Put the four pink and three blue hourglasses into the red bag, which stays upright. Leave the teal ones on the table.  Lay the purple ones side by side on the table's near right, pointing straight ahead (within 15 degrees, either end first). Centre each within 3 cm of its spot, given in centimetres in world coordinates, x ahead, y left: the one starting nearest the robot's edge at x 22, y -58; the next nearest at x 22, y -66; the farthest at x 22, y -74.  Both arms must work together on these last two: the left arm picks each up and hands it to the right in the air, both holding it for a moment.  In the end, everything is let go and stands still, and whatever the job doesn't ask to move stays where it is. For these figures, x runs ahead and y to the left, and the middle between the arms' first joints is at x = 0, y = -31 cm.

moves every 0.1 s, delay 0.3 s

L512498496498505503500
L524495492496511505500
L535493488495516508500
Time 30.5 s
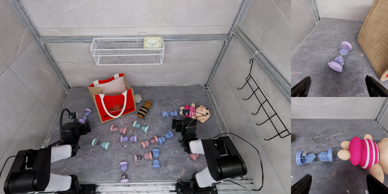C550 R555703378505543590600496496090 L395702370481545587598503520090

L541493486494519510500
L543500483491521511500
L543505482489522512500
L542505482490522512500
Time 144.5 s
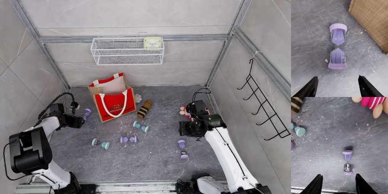C550 R547678342485593533599516500057 L389710376513584553597499478066

R445496520502503533500 L502520509
R446494520502502534500 L502520507
R447492521502502534500 L501515505
R448491522503501534500 L501511503
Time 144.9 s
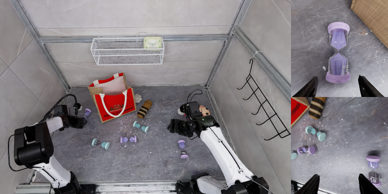C550 R533681346463587534591540496065 L389716379513583554597500478066

R447489524503501534500 L501508501
R447487525503501534500 L502508500
R447484525502500534500 L502508499498499500491
R447482524502499534500 L502508499498499499491
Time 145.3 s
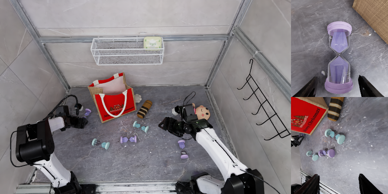C550 R521683350442574535576564492065 L389719381512583555597500478066

R447482523502499532500 L502508499498499499460
R447483521502498529500 L501506499498499499460
R461481515503498522500 L500503499499499500460
R476479511504498515500 L500503498498500500460
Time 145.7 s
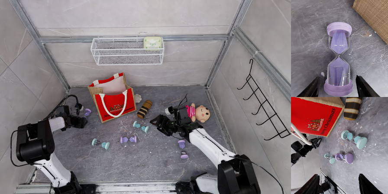C550 R507685356425556535556582487065 L390720381512583555598500478050

R487479506505498510500 L501488498499500500460
R490484503504498507500 L500473498
R492489502503498505500 L500473498
R492491501503497505500 L501460496
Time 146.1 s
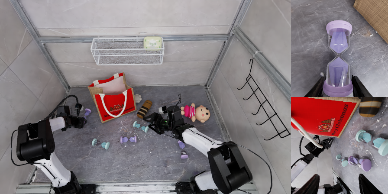C550 R498685360417543535541590486065 L390720381512583555598500479043

R493494500502497503500 L501448496501500500490
R495496499501498502500 L501450499
R497499499 L505451492503499500490
L510458481500499499490
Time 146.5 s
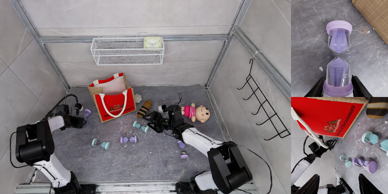C550 R497682360415539536537592488065 L390717378513586550598497479043

L516464470498498497490
L520469465498498496490
L524478462497499496490
L526484462496500495490
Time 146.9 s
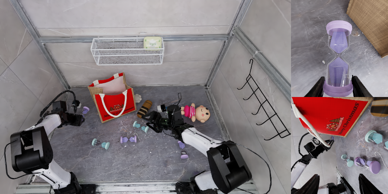C550 R496681360414537535536593490065 L392706376513586550598497480043

L529488465496500495490
L530489467497501495490
L533490470498502495490
L533491472499502494490
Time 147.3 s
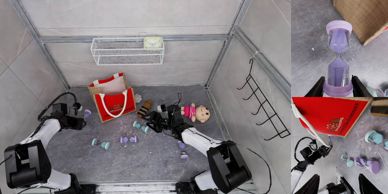C550 R496681360414537535536593490065 L400701365516587547598493481043

L535492475500503494490
L536493476501504494490
L538493480501505493490
L538492482502505493490
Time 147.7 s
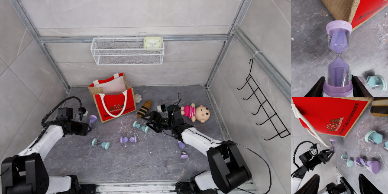C550 R496681360414537535536593490065 L411701356521588542597488478043

L539491486503505492490
L541490488504506492490
L542487493505506491490
L543485496506507490490
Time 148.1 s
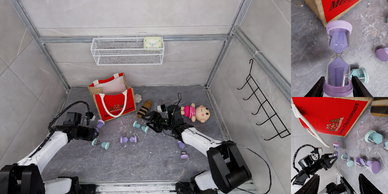C550 R496681360414537535536593490065 L423703348528588538594483471043

L543483499507507490490
L544481500507507489490
L545479502508507489490
L545478504508506489490
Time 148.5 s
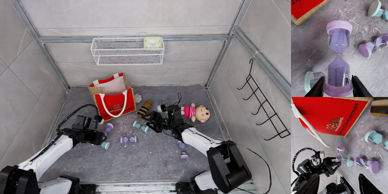C550 R496681360414537535536593489065 L436703344536587535590478463043

L545477506507505488490
L545476509507505489490
L532477511507503490490
L531472515509502490490
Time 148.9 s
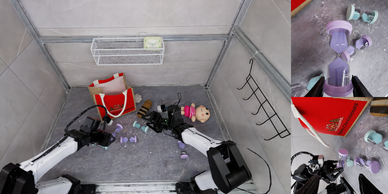C550 R496681360414538535536593489065 L450701342544583534585473455043

L529469517509501490490
L532468516509502490490
L525470515509502491490
L520472515509501492490
